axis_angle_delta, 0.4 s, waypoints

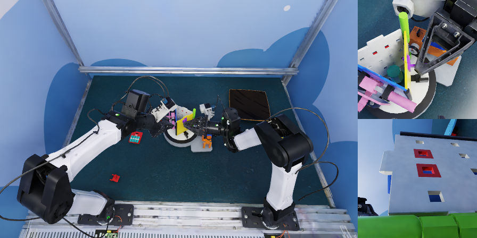R 338 6 135, 20 97 -11, 9 -13 -99, 9. L 309 78 192, 38 -66 -65, -86 -50 0, 29. Camera -123 27 847, 57 2 -82, 2 -100 0

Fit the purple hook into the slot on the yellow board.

right position: 0.5 0.0 -0.3; rotation: -0.83 -0.56 -0.03 19.5; gripper: 0.0
left position: 0.0 0.0 0.0; rotation: 0.12 0.88 -0.45 0.1; gripper: 3.0
